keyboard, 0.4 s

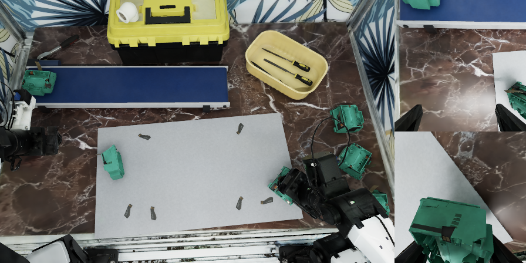R 247 800 176, -16 93 34, 78 33 -53, 69. L -393 728 288, 1 91 42, 100 -1 1, 92. Camera 871, 0 92 39, 100 0 0

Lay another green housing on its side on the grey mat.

R> a48 r3 w11 i9 q4 l4 x12
